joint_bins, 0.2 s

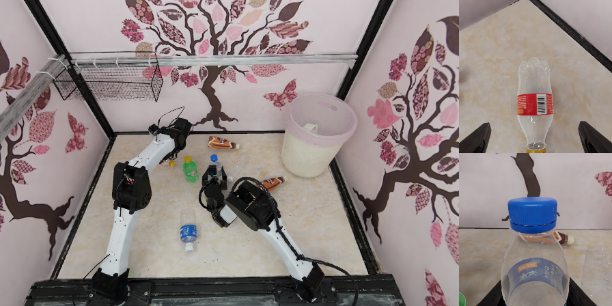R joints 46 141 67 73 47 -1, 459 -3 75, 100 -2 -1, -2 -100 3, 53. L joints -19 143 130 -60 -41 -63, 551 237 103, 42 56 -71, 79 -62 -2, 89. Camera -115 -58 887, 63 -1 -77, -2 -100 -1

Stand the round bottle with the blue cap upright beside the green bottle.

128 127 128 126 128 129 119 128 128 128 128 128 128 254
